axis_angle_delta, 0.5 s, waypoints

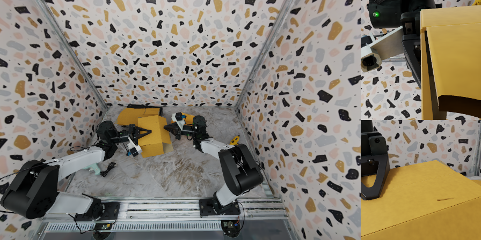R 345 -36 243, 22 98 -3, 97 -22 -6, 0. L 307 49 253, 19 -98 -1, -1 1 -100, 2. Camera -62 -91 791, 64 -3 -77, -3 -100 2

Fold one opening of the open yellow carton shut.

right position: -0.5 0.9 -2.3; rotation: 0.26 -0.93 -0.26 2.5
left position: -0.1 -0.1 0.1; rotation: -0.20 -0.53 -0.83 0.7; gripper: 0.0
